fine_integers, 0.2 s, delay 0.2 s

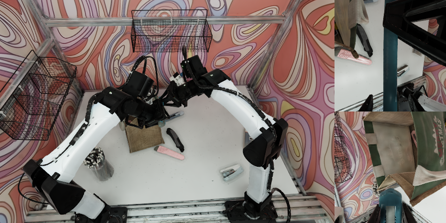R 365 42 300, 13 78 -61, -2 -61 -79, 26. L 279 44 296, 26 -55 -79, 4 -81 58, 44. Camera -110 46 827, 62 -3 -78, -5 -100 0
36541,4159,29960,-22271,882,-1307,2650,27854,4382,29635,25069,1622,3186,4407

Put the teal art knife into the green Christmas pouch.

36542,4160,29965,-22267,876,-1308,1574,27917,4358,29606,25057,1721,3204,2135
